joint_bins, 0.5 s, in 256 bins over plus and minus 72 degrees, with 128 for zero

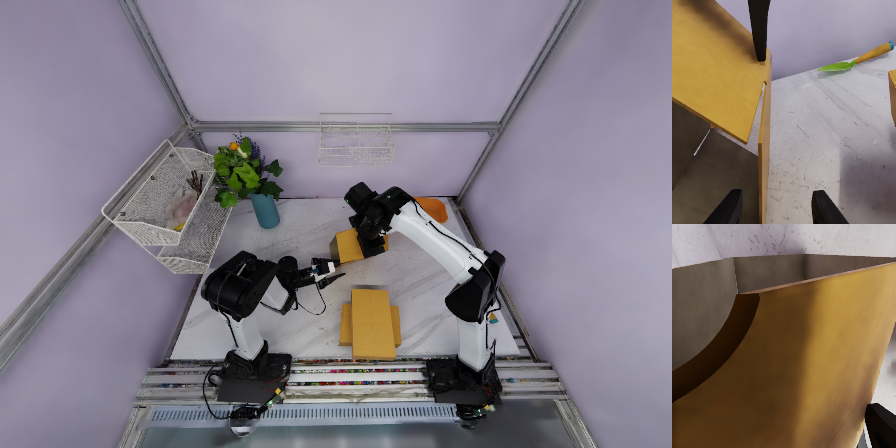R joints 44 118 123 -79 6 110, 337 -4 204, 27 11 -96, -88 -36 -29, 86. L joints -21 105 19 80 49 27, 281 65 118, 35 -94 -6, -88 -30 -37, 40. Camera -81 70 798, 63 2 -78, 4 -100 1

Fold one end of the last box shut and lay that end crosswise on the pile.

128 128 128 128 128 128 249 117 139 142 129 119 125 57
